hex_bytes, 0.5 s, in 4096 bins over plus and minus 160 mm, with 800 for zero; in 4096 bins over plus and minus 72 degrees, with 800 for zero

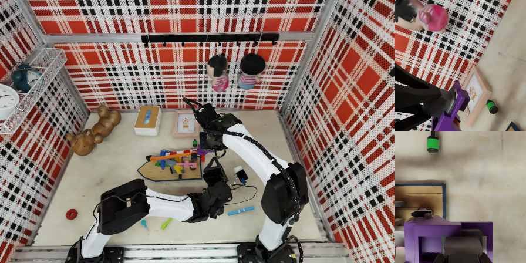R 52 682 495, -5 91 40, 100 4 6, 25. L 72 706 426, 10 9 99, 41 90 -12, 43. Camera 879, 0 77 64, 100 1 0

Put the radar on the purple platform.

8027A7809800800800FFF8008008008008008008C8
